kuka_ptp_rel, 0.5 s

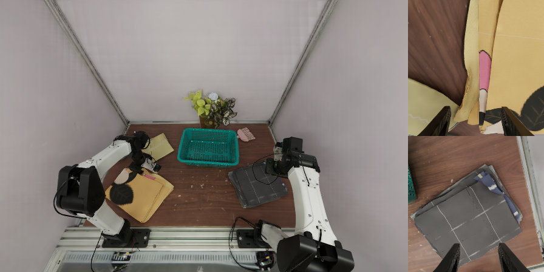R joints -18 70 67 -66 -1 -2, 254 -382 179, 35 -9 -93, -26 -97 0, 45. L joints -7 100 75 -66 -4 102, 310 283 82, -2 7 -100, -95 32 4, 57. Camera -54 -64 798, 65 1 -76, 0 -100 -1

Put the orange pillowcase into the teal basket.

R: GRIP(45.8)
L: PTP_REL {A1 0.24, A2 -0.51, A3 -0.41, A4 0.37, A5 0.31, A6 0.00}
L: GRIP(55.5)
